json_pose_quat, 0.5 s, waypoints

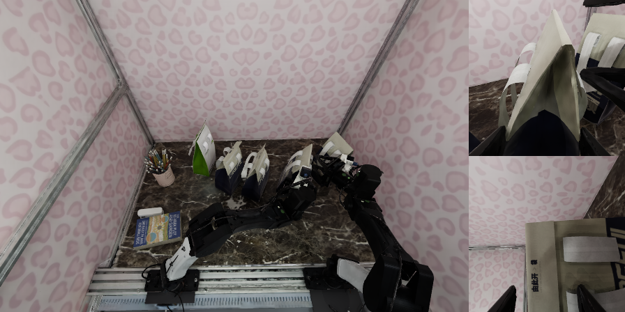R 359 -267 274, 82 56 -10, -6 -8 -99, 53. L 328 -205 216, 91 -36 -20, -37 -93 -4, 65. Camera -110 57 893, 64 0 -77, -1 -100 -1
{"right": {"position": [0.359, -0.267, 0.274], "rotation": [0.589, -0.662, 0.334, -0.322], "gripper": 0.053}, "left": {"position": [0.328, -0.205, 0.216], "rotation": [0.106, 0.757, -0.160, 0.625], "gripper": 0.065}}

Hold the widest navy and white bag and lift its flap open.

{"right": {"position": [0.358, -0.268, 0.311], "rotation": [0.595, -0.662, 0.326, -0.318], "gripper": 0.054}, "left": {"position": [0.320, -0.213, 0.217], "rotation": [0.118, 0.754, -0.168, 0.624], "gripper": 0.054}}
